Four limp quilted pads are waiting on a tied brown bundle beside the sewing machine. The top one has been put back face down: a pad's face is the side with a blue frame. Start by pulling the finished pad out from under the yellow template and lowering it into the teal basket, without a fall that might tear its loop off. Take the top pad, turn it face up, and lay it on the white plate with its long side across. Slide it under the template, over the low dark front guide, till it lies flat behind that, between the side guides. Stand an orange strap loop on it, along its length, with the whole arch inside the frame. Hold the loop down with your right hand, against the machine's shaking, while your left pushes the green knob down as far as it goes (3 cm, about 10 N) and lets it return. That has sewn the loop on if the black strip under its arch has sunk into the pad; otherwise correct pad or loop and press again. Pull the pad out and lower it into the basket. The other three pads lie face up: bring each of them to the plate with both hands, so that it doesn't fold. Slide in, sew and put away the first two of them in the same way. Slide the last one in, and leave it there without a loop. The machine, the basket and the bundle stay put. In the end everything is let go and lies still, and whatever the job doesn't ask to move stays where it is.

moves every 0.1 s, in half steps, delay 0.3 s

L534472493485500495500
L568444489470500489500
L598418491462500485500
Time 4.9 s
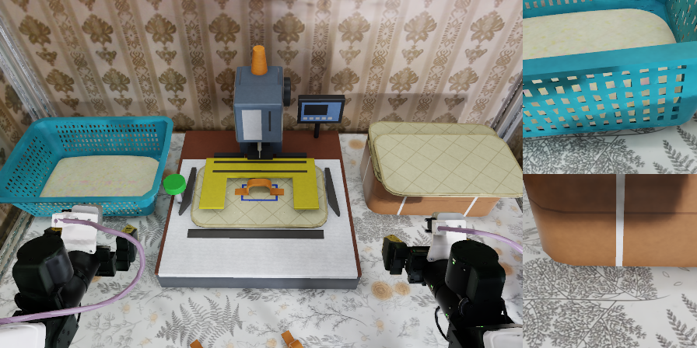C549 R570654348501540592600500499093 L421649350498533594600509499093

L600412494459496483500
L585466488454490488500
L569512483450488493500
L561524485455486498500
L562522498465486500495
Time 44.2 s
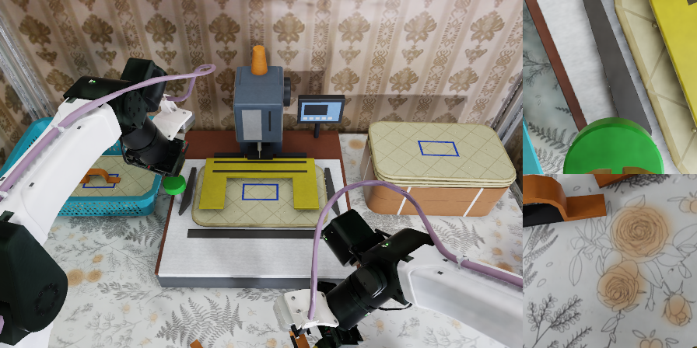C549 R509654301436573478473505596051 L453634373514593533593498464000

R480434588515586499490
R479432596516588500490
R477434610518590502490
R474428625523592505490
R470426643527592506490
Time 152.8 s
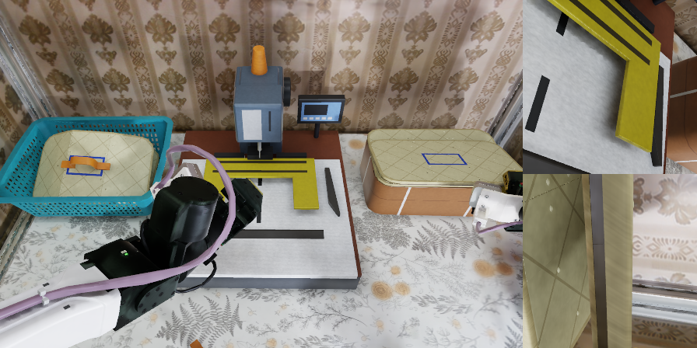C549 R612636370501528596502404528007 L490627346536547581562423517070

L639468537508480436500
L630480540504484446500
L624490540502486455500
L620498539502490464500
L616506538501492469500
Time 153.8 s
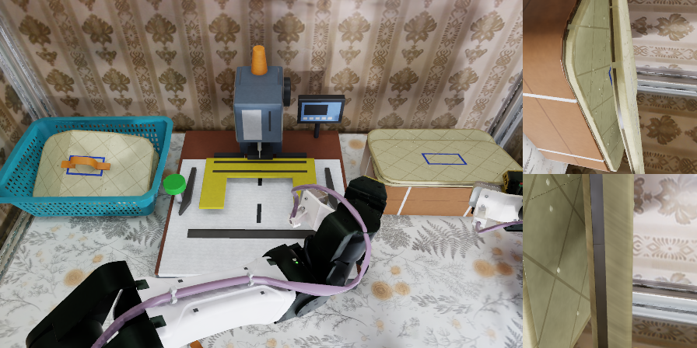C549 R612636370502528596502404528007 L545629352548526584510403524066

L549548546495496497500
L538550552494496501500
L527554555495496503500
L524554557495498505500
L517556561495498505500
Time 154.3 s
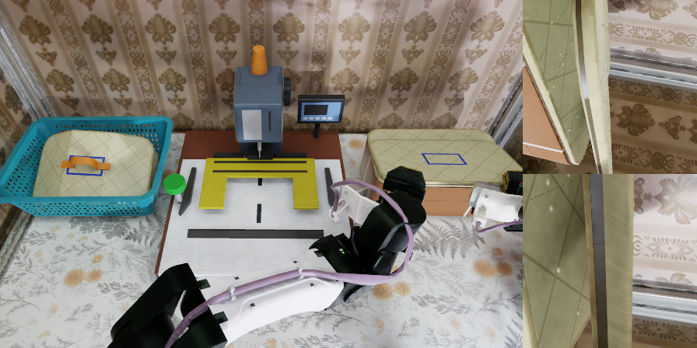C549 R612636370502528596502404528007 L562630358551520584500403524066

L514556567494498507500
L505556550494500507500
L501556531494500509500
L497554514492502508500
L502544511494502507500
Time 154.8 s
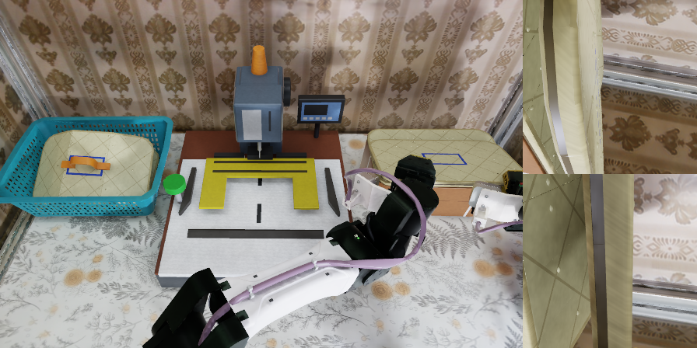C549 R612636370502528596502404528007 L568631366549519585497403523066

L502540511497502505493
L502538511497502503493
L500536510497500503486
L498526510498500502486
L496510509500500500486
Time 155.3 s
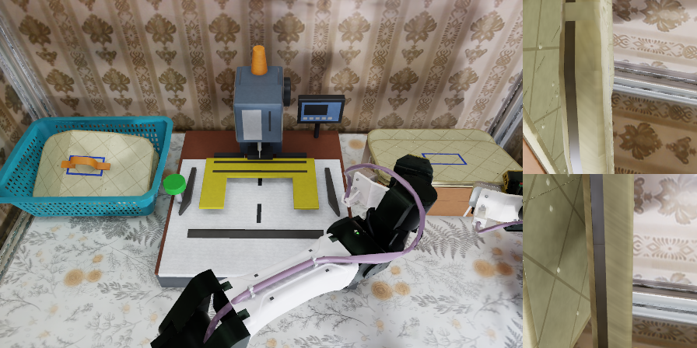C549 R612636370502528596502404528007 L568634368549522584500403525061

L497494505500500498486
L498488502502500498486
L498492500500500498486
L498498498500500500486
L498502498500500502486
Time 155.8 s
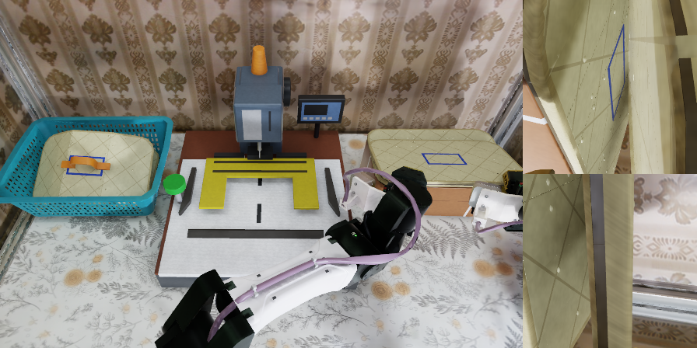C549 R612636370502528596502404528007 L568639369550524584501404526035

L499508496497500503487
L497512493496500507490
L497518493494500509492
L497520493494500509494
L497518495496500507494
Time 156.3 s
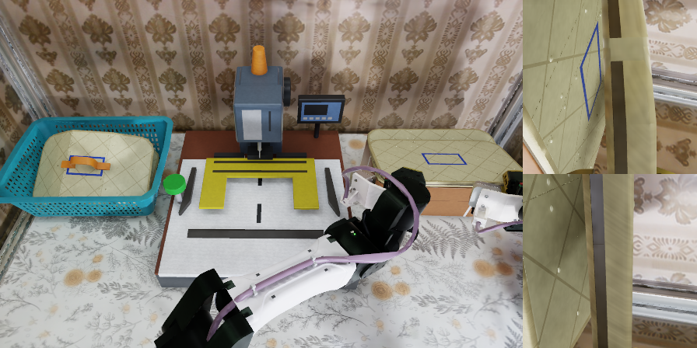C549 R612636370502528596502404528007 L568636370550519584497403524010

L497516497496500507495
L497516497496498507493
L496514499497498505493
L496514499497498505493
L496514501
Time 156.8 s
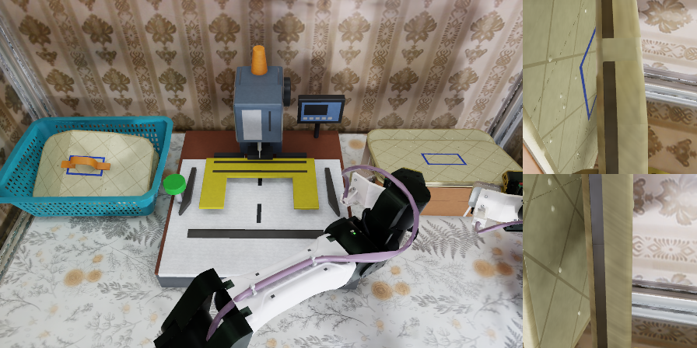C549 R611636370501529596502404528007 L568636370550520584498403524008

L496514501
L496514501
L496514501
L496514501
L496514501
L496514501
L496514501
L496514501
L496514501
L496514501
L496514501
L496514501
R504484499510500500493 L494500501507498504493
R506470499518500500493 L489486502516498504493
R506456499527500500493 L489472502524498503493
R506444499535502500493 L495458505532498503493
R510428502541502499493 L496442507539498501493
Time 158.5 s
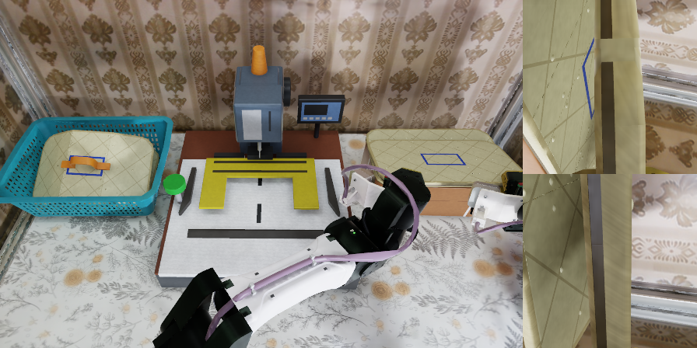C549 R611636370501529596502404529008 L567636369550521584499403525008

R510412502546502496493 L498424510544496498493
R510412502542502495493 L498422510539496492493
R512416503536502494493 L498416510533496489493
R512420503532502493493 L498414510530494484493
R512420503530502492493 L498414510529494482493
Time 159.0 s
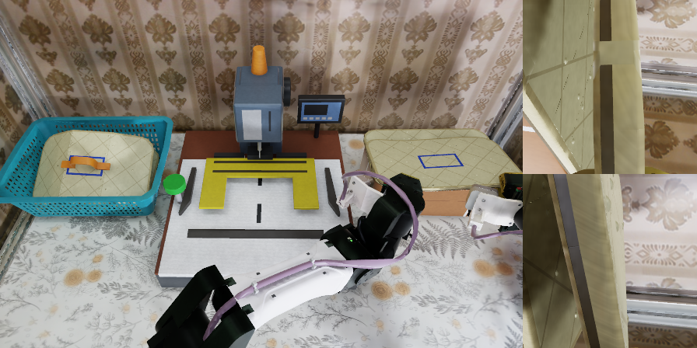C549 R610637370500522598505402522008 L567638368550519584507402518008

R512422503530502492493 L498412510529496480493
R512422501530502492493 L497412512527496479493
R512426501528502492493 L500414510527496479493
R512432501526504492493 L503416507524496477493
R513440499522504493493 L503422505519498478493
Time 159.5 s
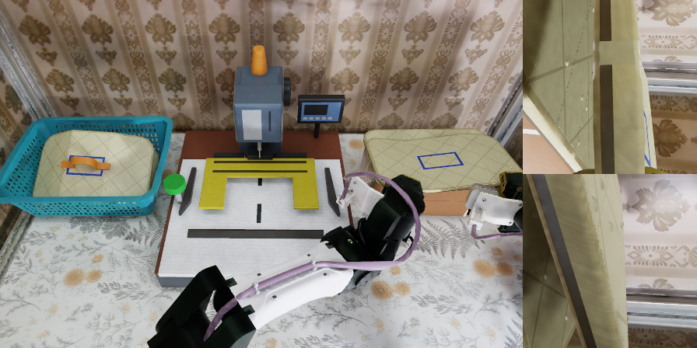C549 R610635370499519598505402519008 L567639368550518585510402515008

R513450499518504492493 L501430504515498477493
R511458498514504493493 L501440504513498480493
R511464498512504494493 L502448502510498482493
R509472498509504496493 L500460502507498487493
R506484499505504497493 L500470502505498489493
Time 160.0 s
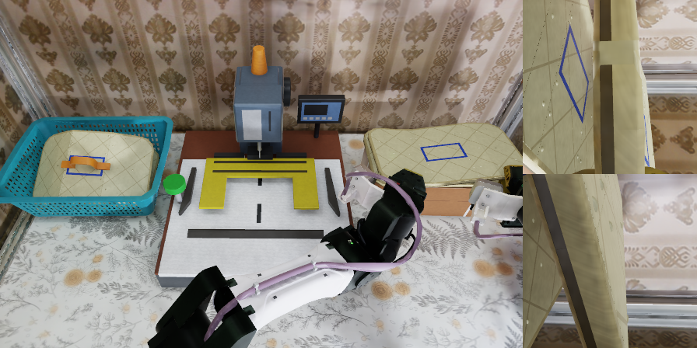C549 R610631370499512599505401512008 L567634369550510586507401508008

R504494501 L498484502501498494493
L498492502
R504502501 L498496502
R504502501 L498496502
R504504501
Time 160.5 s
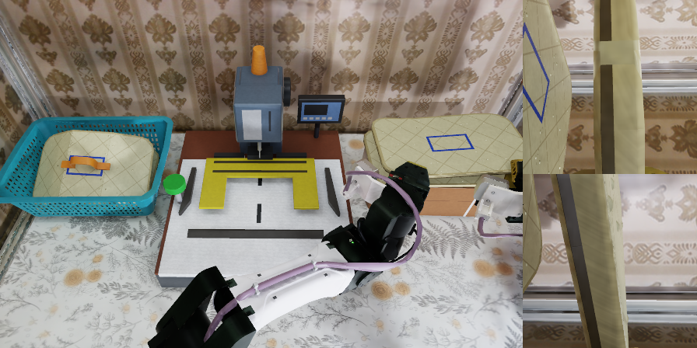C549 R611626370500507600503400507008 L567629369550504586502400503008

R504504501
R502504500
R502504500
R502504500
R502504500
R502504500
R494496490 L490492490
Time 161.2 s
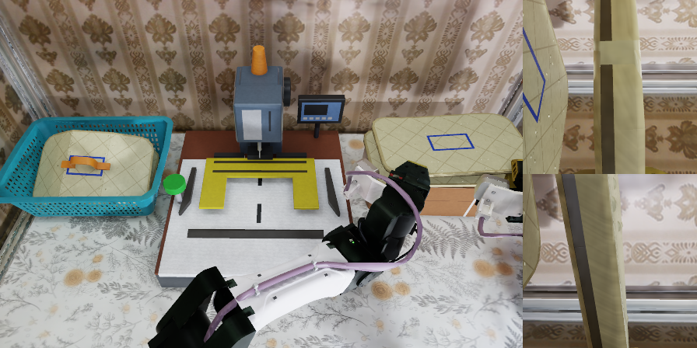C549 R611626370500506600502400506008 L568628369550503587501400503008

R486486478 L482482480
R464486459 L460482460498500502493
R446490447496500499493 L442482446
R428500437 L423492433497498497493
R419506431494498501493 L414502427
R414510425492498500493 L408510424495498497493
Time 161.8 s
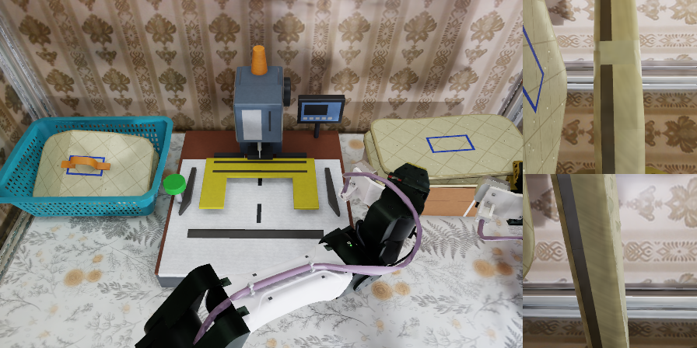C549 R608623366501506600502400506007 L564626364550505586502400504008

R412510425492498500493 L408512424495498497493
R412514425492498500493 L406510424495498495493
R410518425490498500493 L404514425493498494493
R407522430487498501493 L399522428493498496493
R406524436485498503493 L398526434490498498493
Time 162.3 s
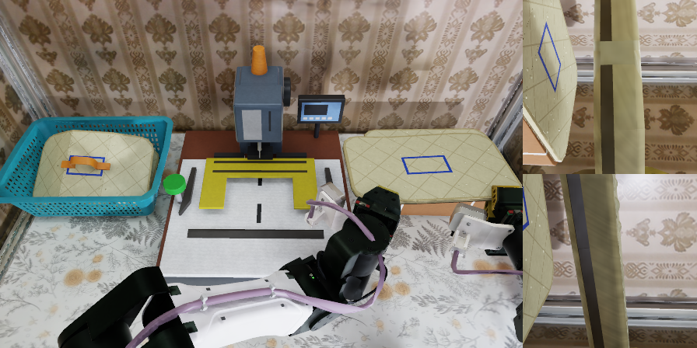C549 R591621350501508600502400508007 L548623349550507586502400506008

R401532447483498502493 L391532445488498499493
R398540452481498504493 L390538453485498501493
R394546462479500503493 L383546463483498502493
R392548468479502501493 L379552471483500502493
R391548473479502501493 L378554479483502502493
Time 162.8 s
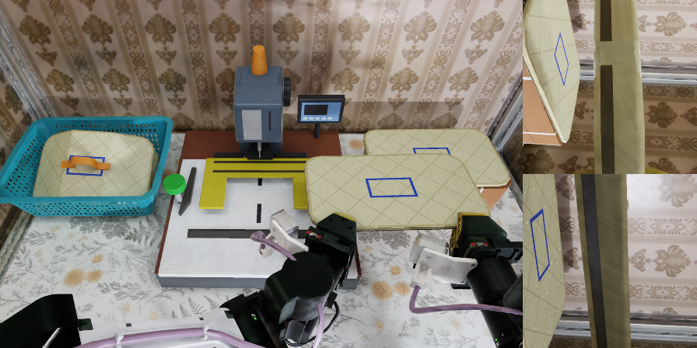C549 R572620336500510600501400510007 L528621334549507587500400509008

R390546477477502501493 L377556483483502504493
R387540481477502501493 L374556484482502506493
R384538480478500499493 L372554484482502508493
R386546478478500497493 L373560480481502510493
R388552477478500497493 L378568479481502512493
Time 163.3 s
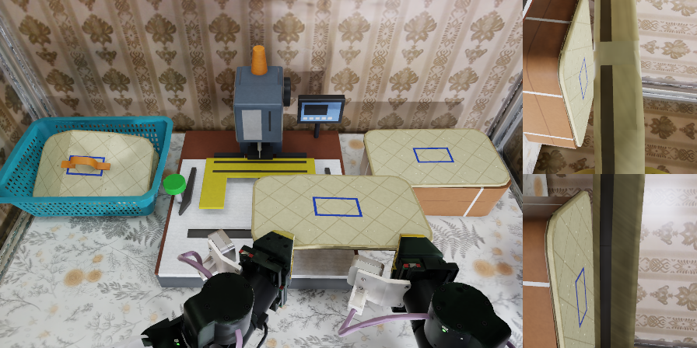C549 R549624330499517599502401517007 L506623328549512586497401516008

R403562476479498495493 L392580480481502512493
R415570477479498495493 L406588479481502512493
R435582477481498494493 L426598481483502511493
R446590478483498492493 L436604482485502511493
R461592481487496493493 L452604485490502510493
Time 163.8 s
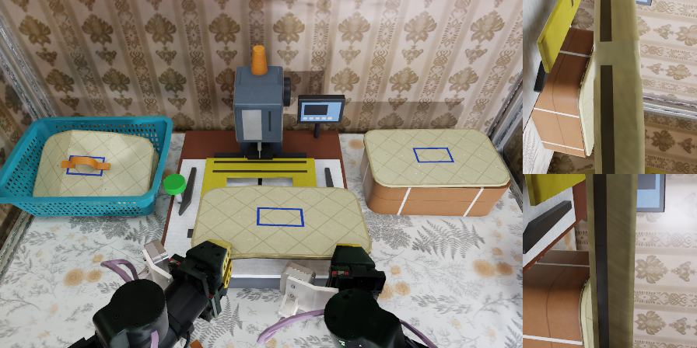C549 R526627327500523597505403523007 L483625325549516586495402521008

R469584485491496496493 L459596489494500507493
R479574491494498499493 L471586493497500505493
R486572491 L477576495
R490556490 L480552496
R492538490 L480534496
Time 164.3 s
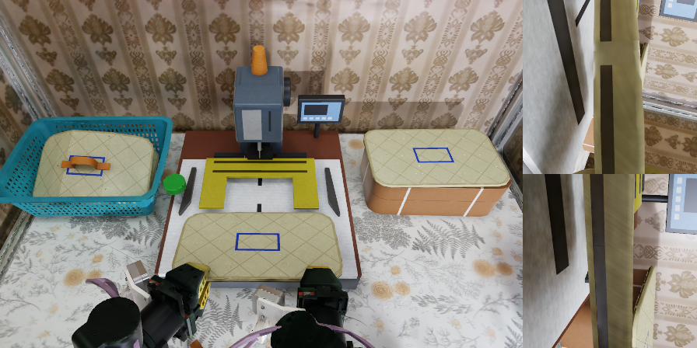C549 R518640324501529596502404529007 L475639323550523584498404528008

R492526492496494501493 L480524496
R492530490494494499493 L481528494499496506493
R492534490493492496493 L481532492496496507493
R492534490493492494493 L481534492496496507493
R492534490491492494493 L481532492496498507493
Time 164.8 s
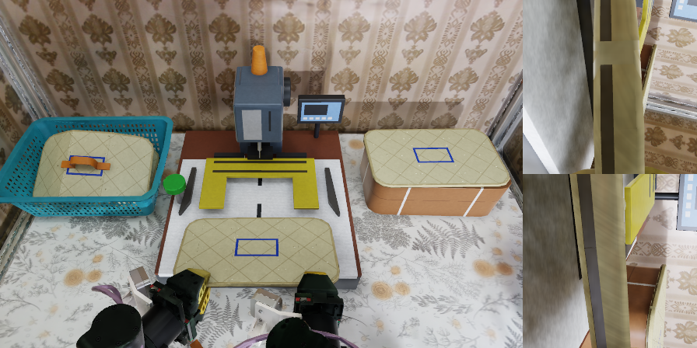C549 R518644324502527596504404527007 L474643323550522584497404527008

R496528491493494494493 L485526495496498507493
R498522491493494496493 L486520497497498505493
R497522493493494496493 L488518497497498505493
R499522494493494496493 L488518497497498505493
R499522494493494494493 L488518499497498505493
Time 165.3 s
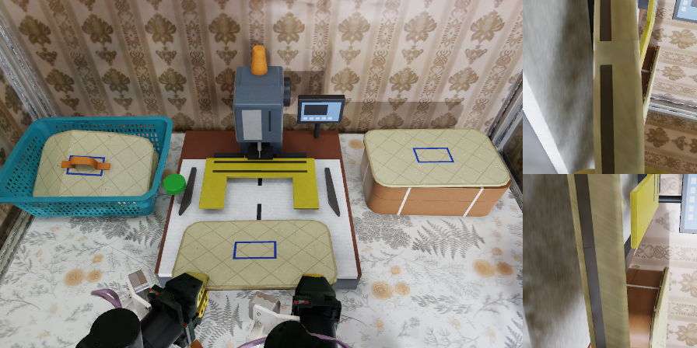C549 R517645324501527596504404527007 L473645322550522584498404527008

R499522494493494494493 L488518499497498505493
R499522494493494494493 L488518499497498505493
R499522494493494494493 L488518497497498505493
R499520494493494494493 L488516499497498505493
R499522494493494494493 L488518499497498505493
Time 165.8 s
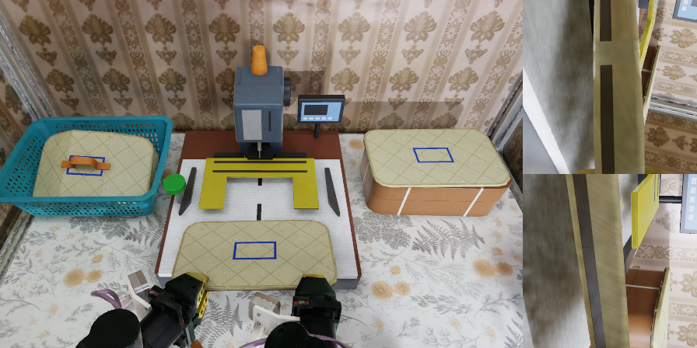C549 R517645324501527596504404527007 L473645322550522584498404527008

R499522494493494494493 L488518499497498505493
R499522494493494494493 L488518499497498505493
R499520496493494494493 L488518499497498505493
R499520496493494494493 L488516499497496505493
R501518506493496494493 L490514510497498505493
R502514517493496494493 L491512523497498505493
R502512527493498494493 L492508535
R504506536493498494493 L496504544497500503493
R505504542494498492493 L495504548
R504502544494498492493 L495502548
R502502546495498493493 L493502548
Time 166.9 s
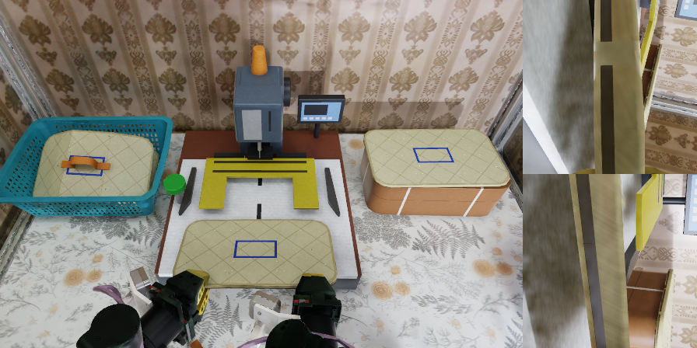C549 R517646325501528596505404528007 L474646324552522583499404527008

R502504546495498493493 L493504550
R502504546495498493493 L493504550
R502502548495498493493 L494504552
R500500537495498493514 L493502539497496503514
R499498524497498493507 L492500527497496503507
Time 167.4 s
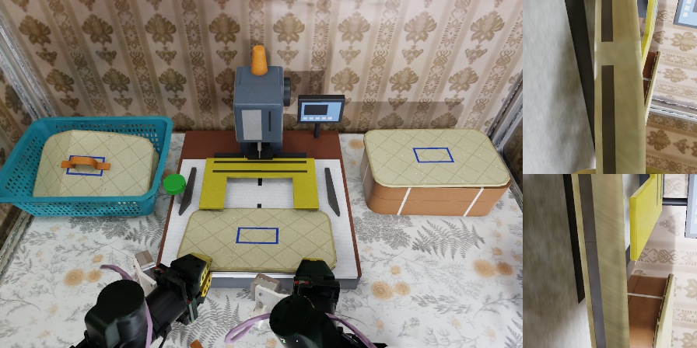C549 R518646332502529596504404529007 L474646332553522582499404527008

R499498524489496495509 L492502525489494514509
R481492529484490500500 L516502518479502520500
R472486535476486505506 L529498519472504524507
R458480540473484512500 L529502515465504527500
R453484535468482515508 L527516508457502529507
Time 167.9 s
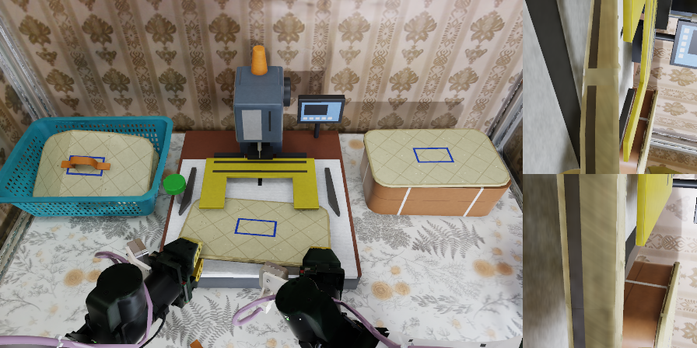C549 R522648337508532594500405532016 L469646339544525586501404527017

R455488529464480516506 L526524502450502530505
R457494525455482517510 L528524496447500525510
R458498521451482518507 L528526492444500522507
R459504517445484516511 L527534488438498519510
R460516512441484515507 L526546483432496518507
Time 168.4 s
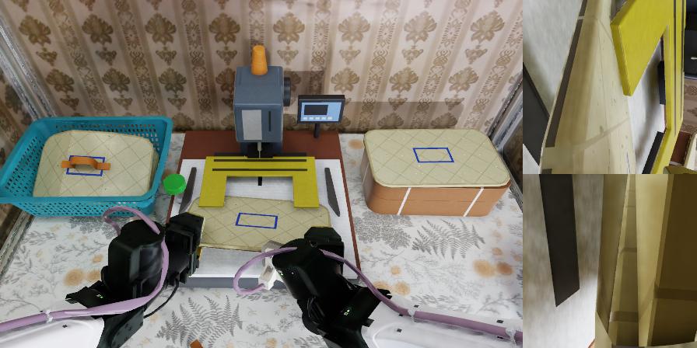C549 R523647344510546588500412547028 L469643347531543585514410541029

R464528504436486512512 L525552479427496516512
R469530501436488512509 L525552473427496514509
R473530500436490512514 L525548471426496510513
R474532496433490514509 L524544468428496509509
R475532494433490514513 L524540468427496506513
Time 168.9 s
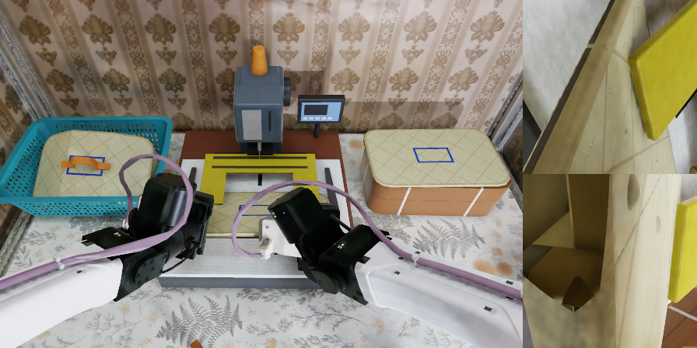C549 R521646350507569572502428569045 L470643354518567572522426563046

R474530490433490514509 L526536467427496504509
R470524477447490515505 L523528460443496499505
R470516469462488514500 L521522451456498494500
R472520461470490514500 L523524444467500493500
R470524458474490515500 L522530437467500493500
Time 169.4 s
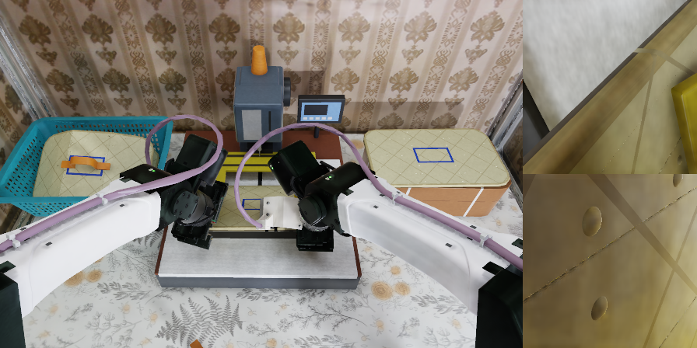C549 R522649356507588548504452588065 L472648358506588548526452584067

R471524455475490513506 L522532431464500494505
R471526448475490513506 L523536423464500494505
R470502452487490511500 L523506425479502491500
R471474457501492513500 L521478427495504487500
R468446460513490513500 L516450438505514489500
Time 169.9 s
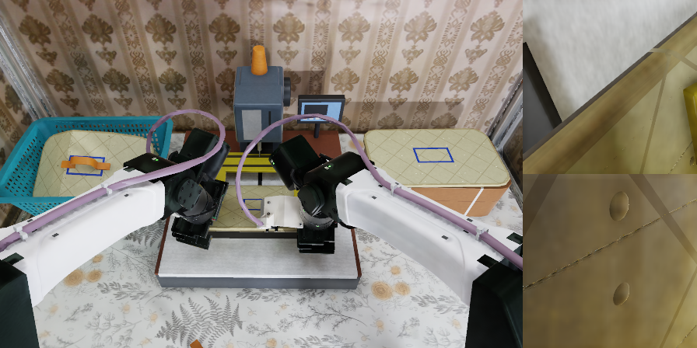C549 R522651353506591540504459591069 L472648357505590543525457587070

R460414468527490516500 L519418461515524489500
R447404482532508532500 L509422488511542498493
R433408495534524549500 L497446497504556511493
R426418500533538561500 L488460506498568520486
R422426499532544567500 L485456511493574521486
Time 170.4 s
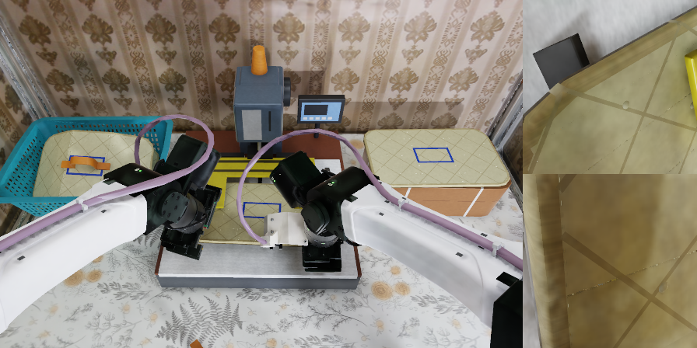C549 R523650345508591541503459591070 L470643351507588546529454584070

R420430499533548571500 L490460506489580522486
R418430500535548573500 L493478496482584527490
R417436504536550576507 L494496488477586528486
R417438506538552576507 L497502485475586529490
R416442508540552579507 L501504486477586528486
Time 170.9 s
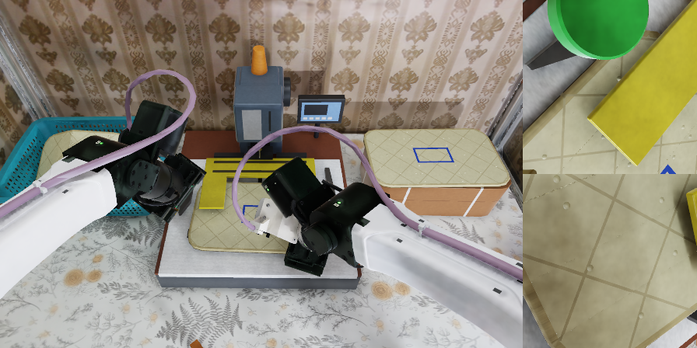C549 R518642343501584555536449578070 L461631360509584554562453563048

R418442510539552581500 L507506489478586526491
R420440511541552581506 L514518491478586526486
R421436513541554583505 L520526494478584526491
R420440511541554581507 L526534494478584524487
R422448509539554581500 L530536496478584524491
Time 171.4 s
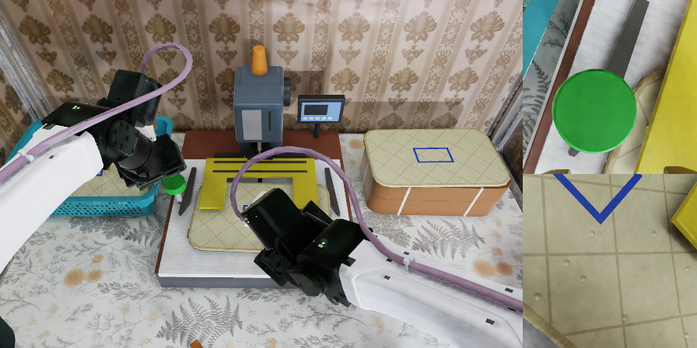C549 R510642341499572569573453550081 L453628368509586550592474529025

R429468507535548573506 L529536498479582522491
R434486502530544568500 L529536500479582522493
R443500497524534557500 L533532483477562511495
R450508493520524548500 L534526467477540501500
R458522488515514534500 L537520455477524493500
